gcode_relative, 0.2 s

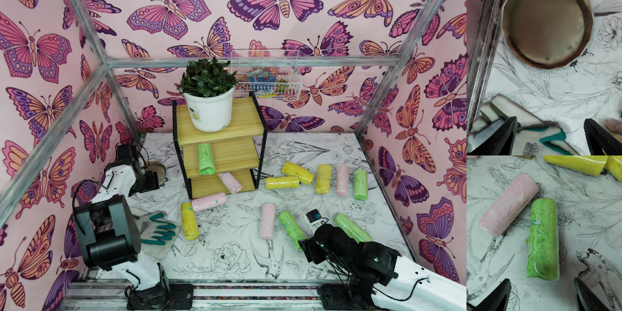R 153 -178 100, 58 27 -77, 42 -91 0, 66. L 349 415 107, 34 10 -93, 30 -95 0, 69. Camera -129 66 867, 64 1 -77, 0 -100 -1

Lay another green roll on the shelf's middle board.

T1 G91 G1 X2.1 Y2.8 Z-6.9 A0.3 B0.0 C-0.5 S77.4
T2 G91 G1 X0.0 Y0.0 Z0.0 A0.0 B0.0 C0.0 S70.5
